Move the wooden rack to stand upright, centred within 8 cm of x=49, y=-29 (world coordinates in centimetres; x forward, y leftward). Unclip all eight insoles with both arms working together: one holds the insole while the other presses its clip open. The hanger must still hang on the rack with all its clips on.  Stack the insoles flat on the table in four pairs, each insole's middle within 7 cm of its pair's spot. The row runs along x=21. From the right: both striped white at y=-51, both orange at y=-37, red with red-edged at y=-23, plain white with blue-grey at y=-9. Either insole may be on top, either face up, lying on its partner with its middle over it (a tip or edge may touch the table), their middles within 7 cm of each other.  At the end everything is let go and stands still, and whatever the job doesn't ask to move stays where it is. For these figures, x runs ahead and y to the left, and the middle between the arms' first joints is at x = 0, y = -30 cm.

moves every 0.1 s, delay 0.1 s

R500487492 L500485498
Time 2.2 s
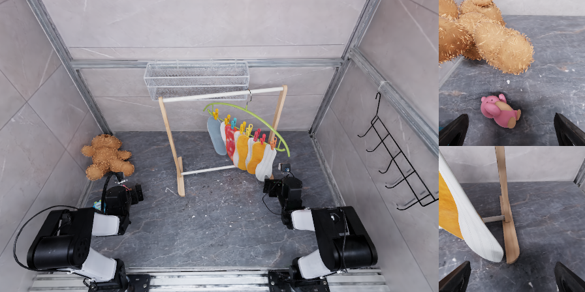C549 R564701381497541591600503502092 L399710371470547583595508530091

R500474484 L499470497
R501459468 L500449489
R502455455 L502435485502500499500
R504463447492495497471 L510435478501500496478
R504474445485490495471 L517444473499501492478
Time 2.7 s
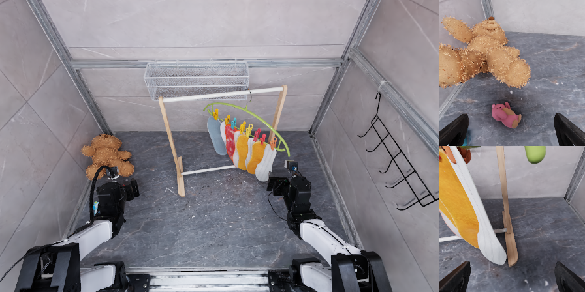C549 R564682372497531595600504502085 L400692368470541586595506530086

R502481460479483493485 L528456477500501487488
R499480473478478492500 L535461482502501483500
R494479487480472494500 L539465492505500480500
R491479492482468496500 L538463499508498478500
R492469495489466500500 L536458504511496477500
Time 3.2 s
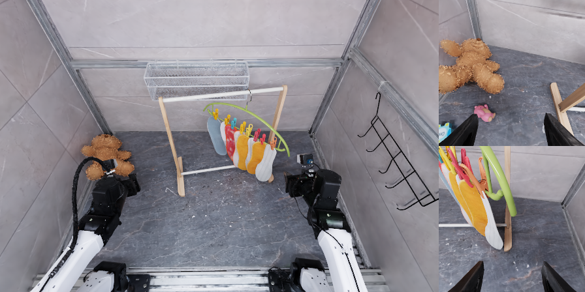C549 R570665363486544589598497517063 L415672363483538591597487523070

R492457495496464503500 L535454507514495476500
R495448493503466506500 L535451509516494475500
R495441491509467509500 L534449510517494475500
R487459494509474509500 L531446510518494476500
R479477498506480508500 L527444510518494477500
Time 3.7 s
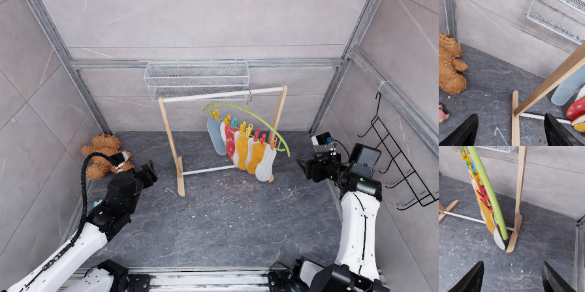C549 R577647367460546579589498546063 L433660366494530595590460518070

R475491500503485506500 L520449508517494480500
R481493500502490505500 L521452508516494480500
R487492499502494503500 L523453508516495480500
R491491498503496502500 L523455508516496481500
R492491498503496502500 L524454509516496480500
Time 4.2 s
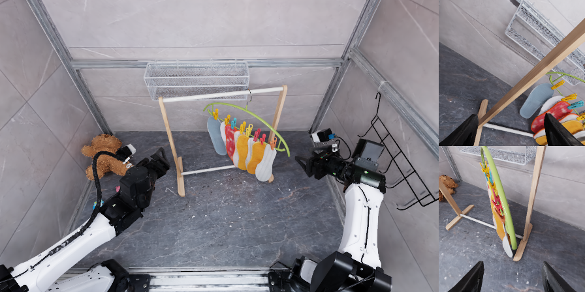C549 R573646368448541575583501556063 L446648369498516599579440512070

R492491497502496502500 L525454509517496480500
R492492497502496502500 L525455509516497481500
R493493497502497501500 L526457509516497480500
R495495498 L528457510516497479500
R497495498 L527459509515497480500
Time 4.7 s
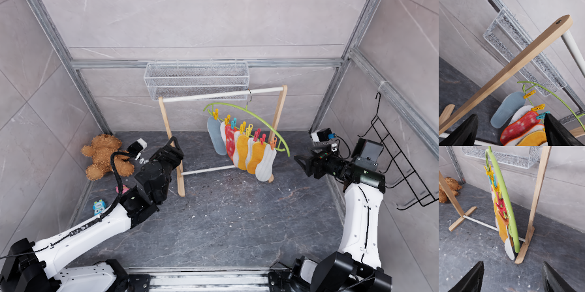C549 R571645368446539574581502558063 L459639374499502600567425502070

R499496498 L529462509515497480500
R499497499 L529463509515497479500
R500500499 L529465509515498480500
L530467510515499480500
R501502500 L531469511515499479500
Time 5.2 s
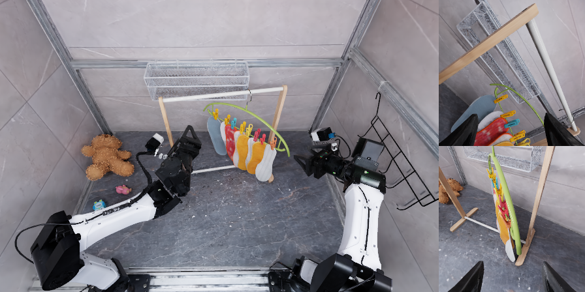C549 R571643367445538574581501559063 L474631379498488599551415491070

L532470511515499480500
L534472511514499480500
L534474510514499480500
L533475510513499481500
L532478509512500482500
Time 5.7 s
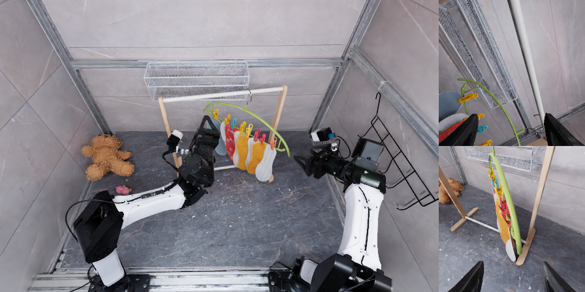C549 R571643367445538574581501559063 L490625385494474596532408477070

L528482508511500485500
L523484507509500487500
L519488506507500490500
L516490504506499493500
L514492503505499494500
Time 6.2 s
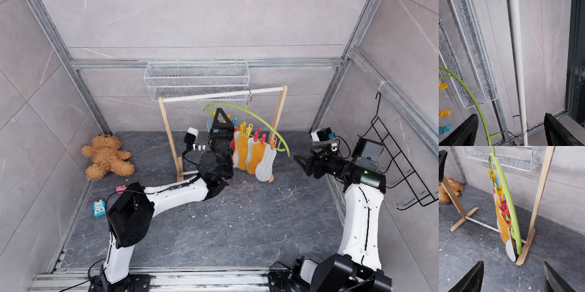C549 R571643367445538574581501559063 L500621390489464593515407466070

L513494503504500496500
L512496503502500498500
L512497503502500499500
L513497503502500499500
L514499503502500499500
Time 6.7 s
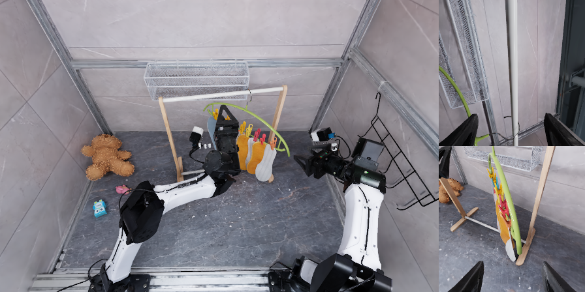C549 R571643367445538574581501559063 L504618391486460590508408461070

L513500503
L509501502
L506500501
L505500501
L505500501
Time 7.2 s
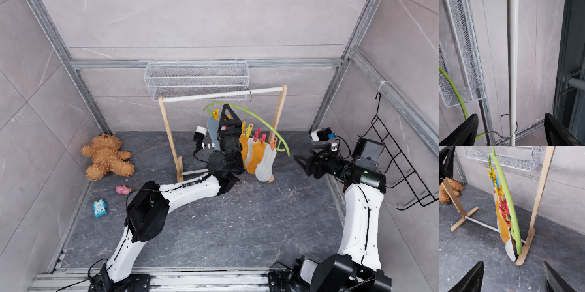C549 R571643367445538574581501559063 L506618392485458590506409459070

L505500501
L505501501
L505503501
L504503502
L503503502
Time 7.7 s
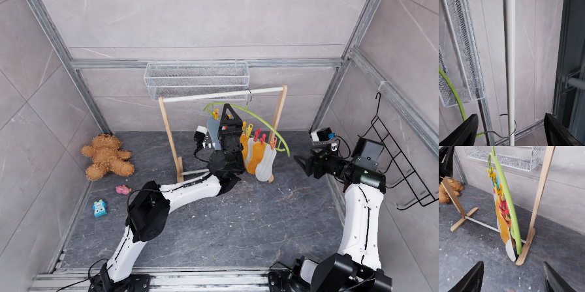C549 R571643367445539574581501559063 L507618391485458590507409459070

hold
hold
hold
hold
L501494508499500499500
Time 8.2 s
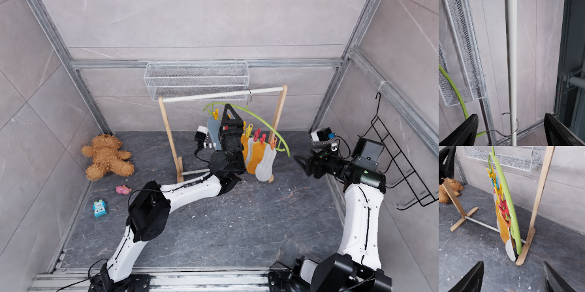C549 R571643367445539574581501559063 L507618392486458590508409459070

L503490516497500499500
R493506511499499500500 L503485526496500499500
R486511521 L503486532494500499500
R480516530 L499491538494500500500
R480518534 L498497539495500502500
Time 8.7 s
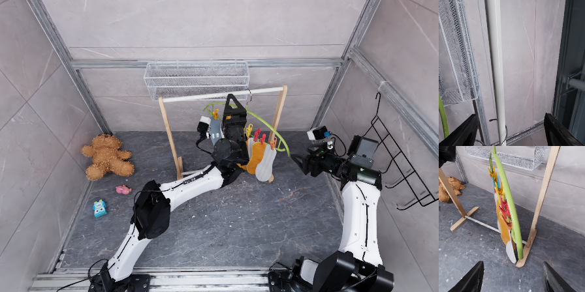C549 R568645370444540572579501561063 L509610397485460590505408460070

R484516533 L499503535495501503500
R486513532501503501500 L502504530497502503500
R493507522502504501500 L504504519498503502500
R498503513502503501500 L504502511499503501500
R501500506502503501460 L503502505500503501460
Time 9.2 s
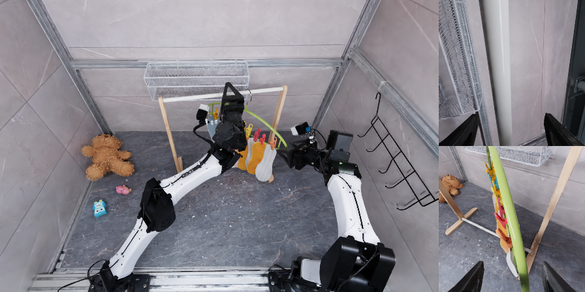C549 R561651380443541572579502562063 L508610408484464592507407465070

R500499503501502501460 L501499503501502500460
R499501502500501501478 L501499503501502500460
R499502501 L500499502501502499468
R498502501 L500499502501502499478
R498502500 L499497501501501501487
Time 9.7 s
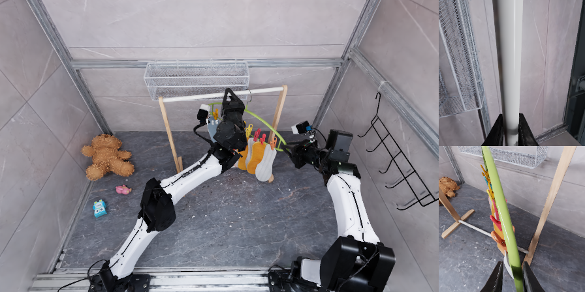C549 R561651381445540573580502560022 L509611409485465593506406466013

L500497501501500502487
L500497501501500502487
R500495500 L500493501
R500492500 L500490500
R500488499 L499486500
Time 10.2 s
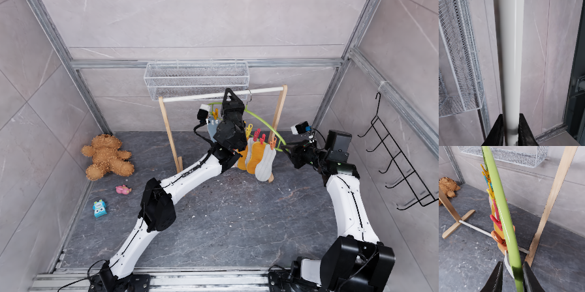C549 R561651382444540573580502560022 L509611409485465593506406466013

R499485499 L498483499
R496486497501501500500 L496483498501501501490
R492490494500502500500 L493484496
R487493490500504500500 L489485495502502501490
R484493485500505500500 L486485494502503501490
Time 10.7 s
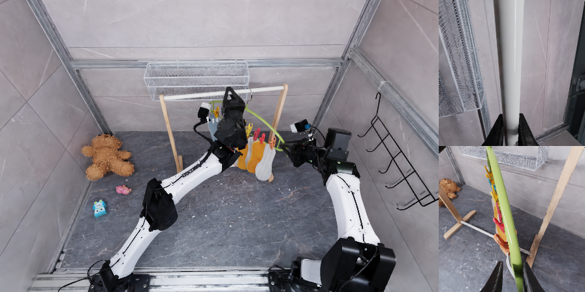C549 R559649381445540573580502559022 L509611410486465593506406466013

R480494482501507500500 L482484493501504501490
R479494483501508500500 L480483492501504501490
R477495484501510500500 L478484492501504501490
R477495485501512500500 L476484492501503501490
R476496485501514500500 L474484491501503501490
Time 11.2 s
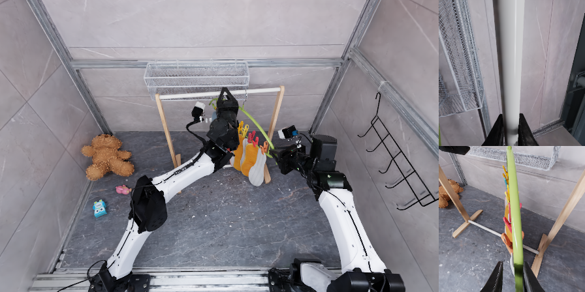C549 R547648373448540575583502556022 L505611410492465593503406465013

R477495486501515500500 L472483491501503500490
R478495488501516500500 L471484491501503500490
R479495489501517500500 L470483491501503500490
R480496491501518500500 L470484491501503500490
R481496492502518500500 L470483491501502499490
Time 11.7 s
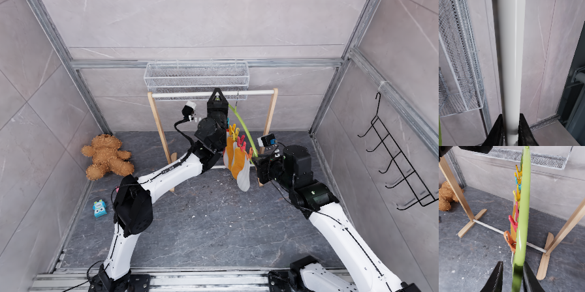C549 R531648365454541579587501550022 L499611409500466594501406466013

R484496494502519500500 L471483491501502499490
R486495496502518500500 L471483490501502499490
R488495499502517500500 L472483490
R490491501503516501500 L473483490502500498490
R498485503504513502500 L477483490
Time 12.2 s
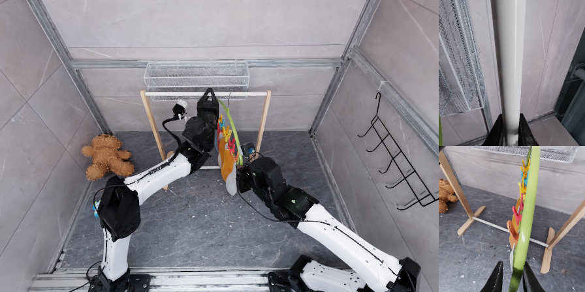C549 R518651359465543583592499540022 L493611409507466594500406466013

R500483503504511503500 L479483490502498498490
R500483503504510503500 L479483491502498498490
R499488502503507502500 L479487491502498498490
R500494503502506501500 L480490491502497498490
R504493504502505501500 L481490491502496497490
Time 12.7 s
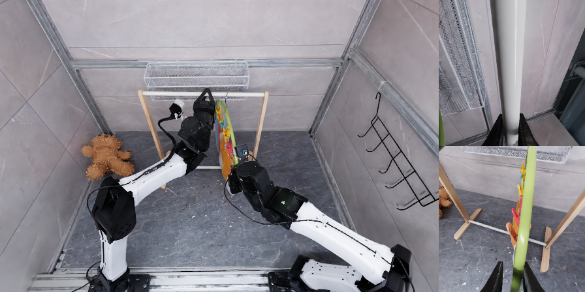C549 R515651358471542586595499532022 L491611408510466594499406466013

R504495503503504501500 L483493492502496497490
R503498503503503501500 L484496492502496497490
R502499502502502501500 L484497493502495497490
R503502502 L484500494501495497490
R503501502502502501500 L485503495500495497490
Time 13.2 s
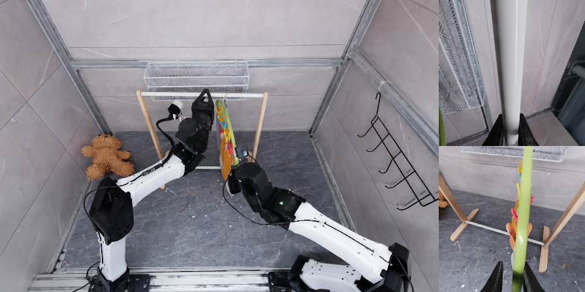C549 R515652359473542587595499530022 L491611407511465593499406465013

R503501502502502501500 L485504496500495497490
R503498502502502501500 L485504497499494497490
R502495502503502501500 L485504498499494497490
R503494502503502501500 L485505498499494497490
R503494501502502501500 L485504498499494497490
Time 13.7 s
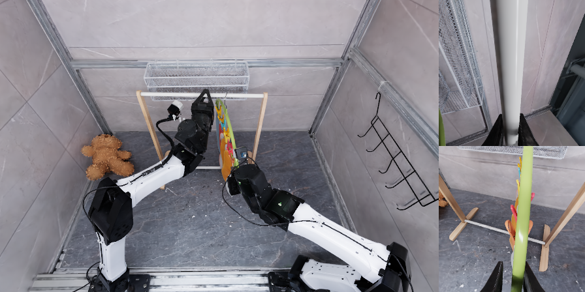C549 R515654359473542587595499530022 L491610407512464592499407464013

R503494501 L485504499498494497490
R503494501 L486505500498494497490
R503494501 L487505500498494497490
R502494501 L487505501498495497490
R501495501 L488505501497495497490
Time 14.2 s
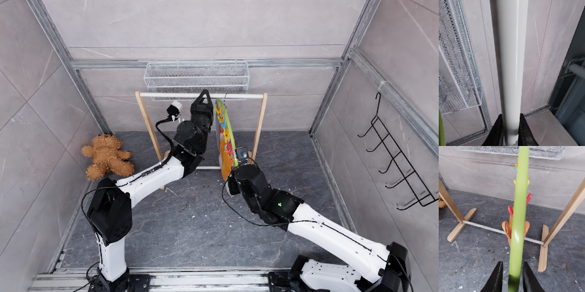C549 R516654359474541587596499529022 L490610406512462592499407462013

R501495500 L489505502497495497490
R500495500 L490505503497495497490
R500496500 L490505503497495497490
R500497501 L490505503497495497490
R499497501 L490505503497495498490
